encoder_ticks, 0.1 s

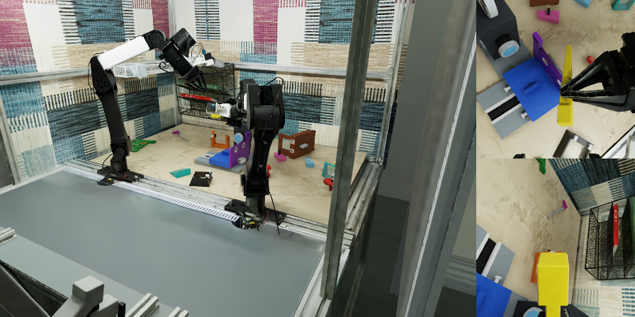R joints 35 62 45 -8 -29 -82, 245 -41 233, 37 85 -37, 49 16 86, 8. L joints -55 83 107 -73 -5 -19, 215 31 343, 43 -48 -77, -59 -79 16, 39. Camera -864 -705 576, 82 44 -37, 47 -88 0
2447,2753,2559,1960,1722,1115,8,1417,2988,3263,1212,1990,1829,39

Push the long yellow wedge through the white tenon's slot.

2444,2766,2583,2065,1687,1082,0,1417,2988,3263,1212,1990,1829,39
